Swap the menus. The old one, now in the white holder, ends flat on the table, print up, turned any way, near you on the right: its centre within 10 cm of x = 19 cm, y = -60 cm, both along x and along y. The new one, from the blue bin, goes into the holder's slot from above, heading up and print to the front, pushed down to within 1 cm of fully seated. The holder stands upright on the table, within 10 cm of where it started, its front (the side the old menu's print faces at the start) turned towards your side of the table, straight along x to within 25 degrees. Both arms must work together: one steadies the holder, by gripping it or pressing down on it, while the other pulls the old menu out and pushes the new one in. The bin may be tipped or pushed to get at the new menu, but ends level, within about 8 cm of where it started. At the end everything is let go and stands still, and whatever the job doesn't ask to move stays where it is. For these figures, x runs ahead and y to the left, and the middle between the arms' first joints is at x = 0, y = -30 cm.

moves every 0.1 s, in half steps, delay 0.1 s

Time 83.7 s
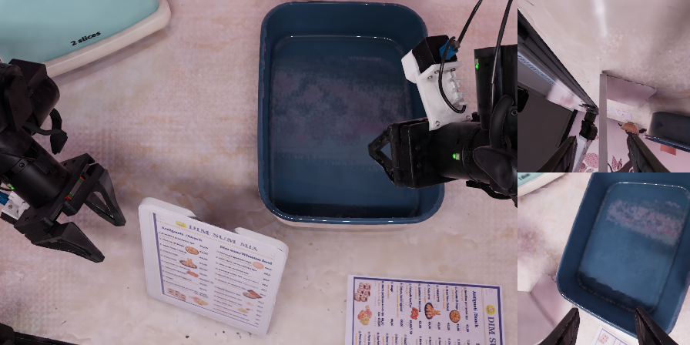C568 R542659320463579549592524531048 L454681302561570462529526592048

R568496592511532485500
R568496594513532485500
R551482579518524490500
R551486579518524490506
R549488580518524490506
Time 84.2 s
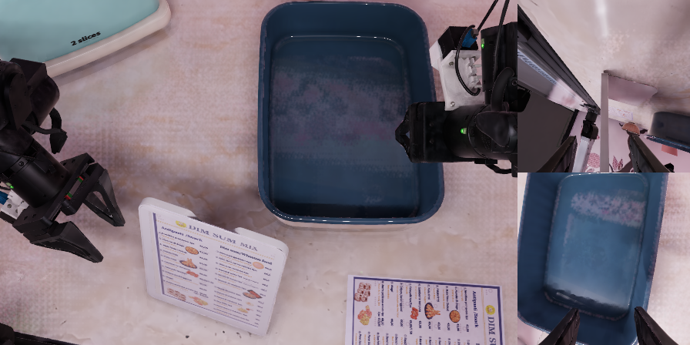C568 R553668329479586546598517513048 L454680302560569461529526592048

R550494584518524490500
R545490579518520490500
R535486570521516492500
R526480566523514493500
R521480561524512495500
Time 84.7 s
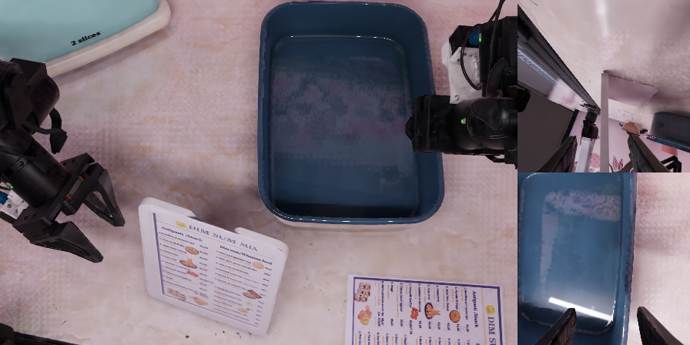C568 R559675334489589544599510503053 L454680302560569461529526592048

R517482556522512498500
R517486552520510498500
R515490546518510498500
R515492544516508497500
R515492544516508497500
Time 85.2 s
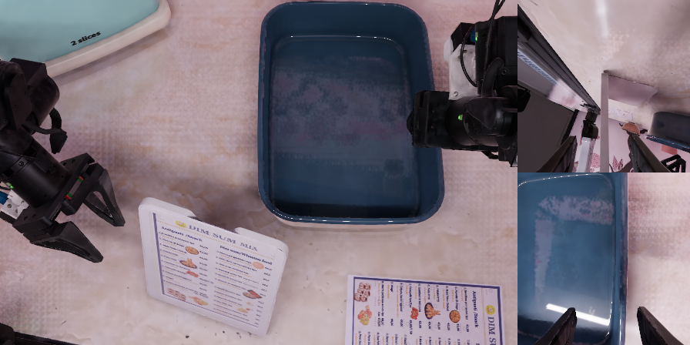C568 R560678336492589546600509499053 L454680302560569461529526592048

R515488544518508496500
R513482542518508498500
R512478540518506498500
R510476541518506498500
R510476539518504498500
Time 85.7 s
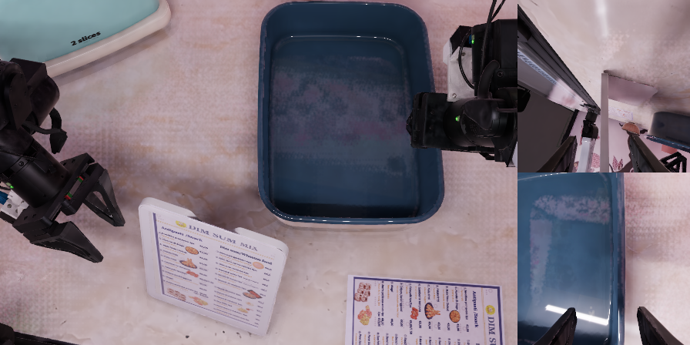C568 R561679337493589545600508498053 L454680302560569461529526592048

R510476539518504498500
R509478535516504499500
R508482527512504500500
R504484520508502500500
R501486514
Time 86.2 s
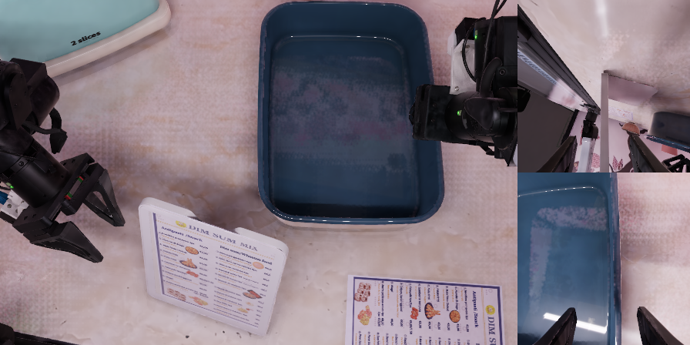C568 R562678340495586550600508497053 L454680302560569461529526592048

R500488508
R499492504
hold
hold
hold
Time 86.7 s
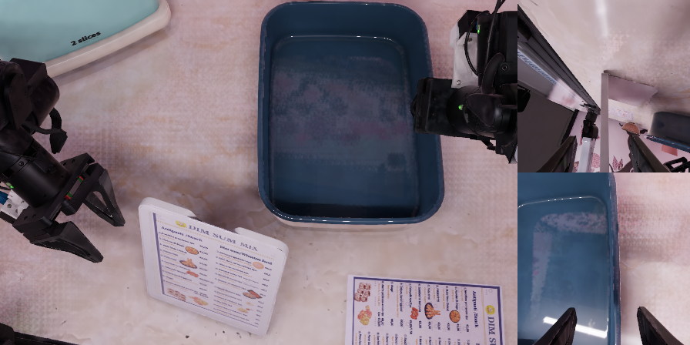C568 R562677342495585553600508497053 L454680302560569461529526592048

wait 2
R498520502
R500536508
R498552513500500500494
R497562515500500500494
R497566513500500500493
R495564513
R496544509502498500460
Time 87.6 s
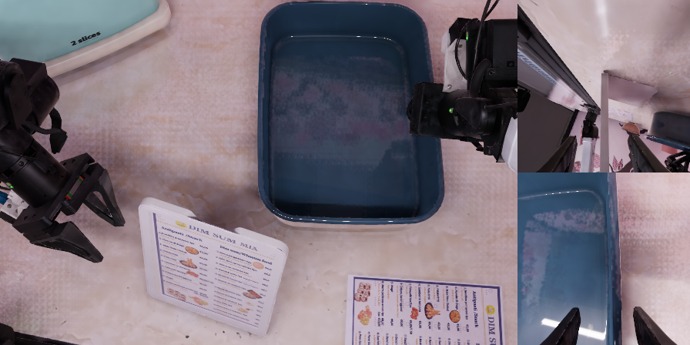C568 R562684345495585552600508496046 L454680302560569461529526592048

R496526503502498500460
R498512500502498500476
R495510497500498500494
R493510497500498500494
R495508497500498500494
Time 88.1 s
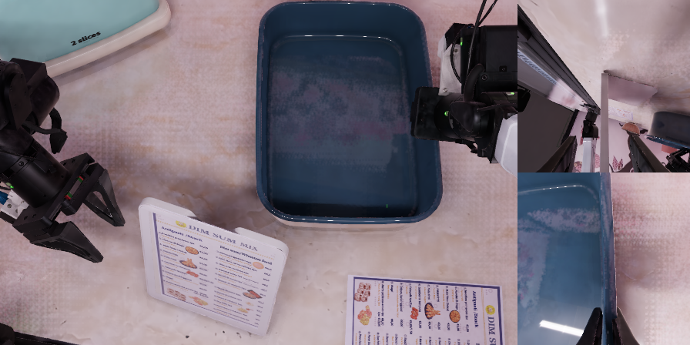C568 R562689346496585552600507496007 L454680302560569461529526592048

R514510489
R530508478
R540508467
R552508457
R561508451493498497494
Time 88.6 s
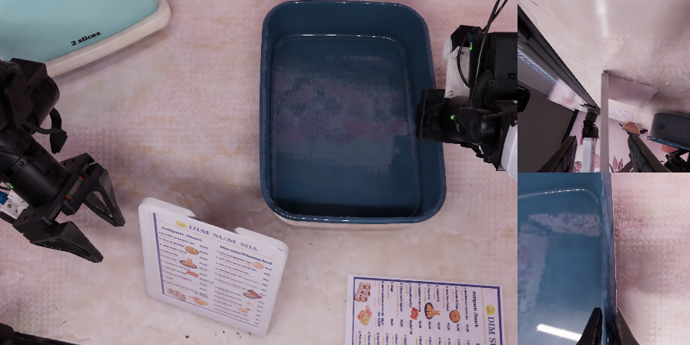C568 R563689346494583555599510497007 L454680302560569461529526592048

R559508447491498498494
R538508456491498498494
R519508463489498498494
R504508471489496498532
R502508471489496498532
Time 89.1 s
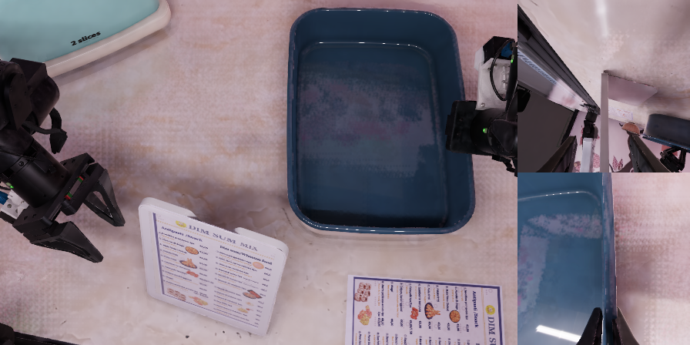C568 R573689342495583556599509496011 L454680302560569461529526592048

R503508473489496498523
R502500479493498497500
R501496485
R500492492
R500490498
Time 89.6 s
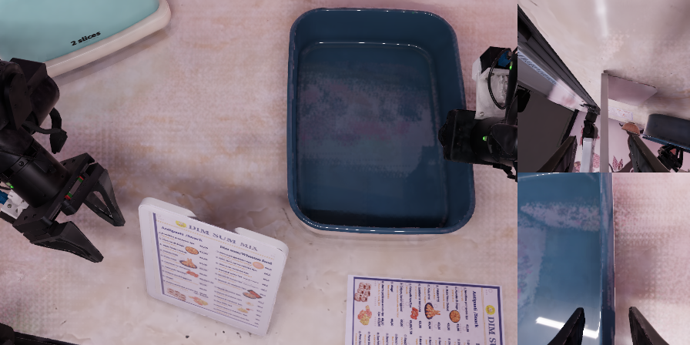C568 R573691339495585552600508496038 L454680302560569461529526592048

R503464495502500500506
R508442488502500500506
R512410479502500500508
R516384478504500501505
R509410486
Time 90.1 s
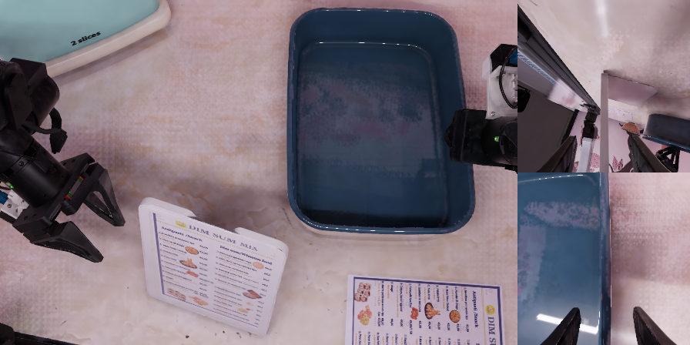C568 R574685336496586551600507496046 L454680302560569461529526592048

R500452490
R493494493495498503500
R491508498493498504500
R493504504
R496502509
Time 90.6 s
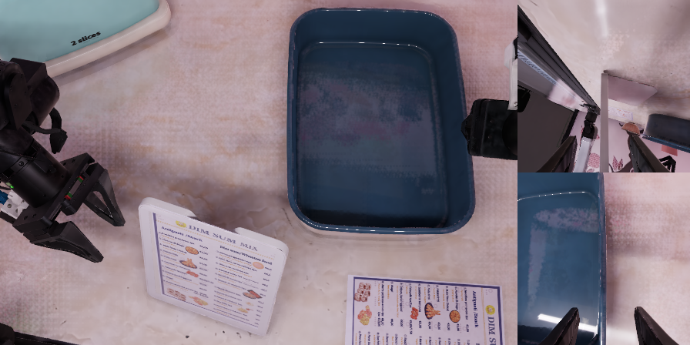C568 R576674333497585552600507496048 L454680302560569461529526592048

R496500511
R496502511
R497504507
R498502502
hold
